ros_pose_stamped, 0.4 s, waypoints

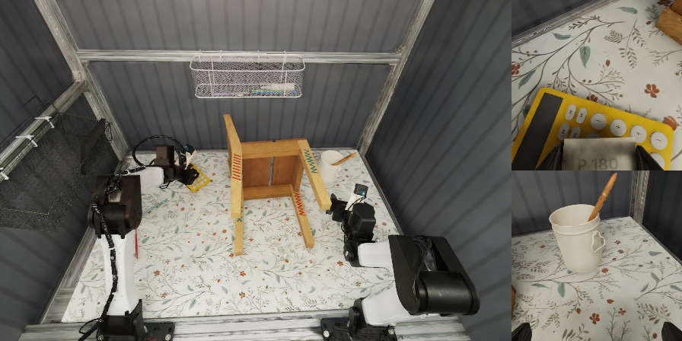R 376 -348 123, 95 -19 -26, -22 -97 -7, 93. L 581 242 47, 66 -31 -69, -48 -88 -6, 55. Camera -121 -5 805, 68 -3 -73, -2 -100 2
right_pose: {position: {x: 0.3756, y: -0.3477, z: 0.1231}, orientation: {x: 0.786, y: -0.107, z: 0.608, w: 0.040}}
right_gripper: {position: 0.0934}
left_pose: {position: {x: 0.5814, y: 0.2417, z: 0.0474}, orientation: {x: 0.888, y: -0.238, z: 0.387, w: 0.069}}
left_gripper: {position: 0.0546}

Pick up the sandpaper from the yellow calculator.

right_pose: {position: {x: 0.3756, y: -0.3476, z: 0.1232}, orientation: {x: 0.786, y: -0.107, z: 0.608, w: 0.040}}
left_pose: {position: {x: 0.5852, y: 0.2417, z: 0.0498}, orientation: {x: 0.885, y: -0.236, z: 0.396, w: 0.064}}
left_gripper: {position: 0.0495}
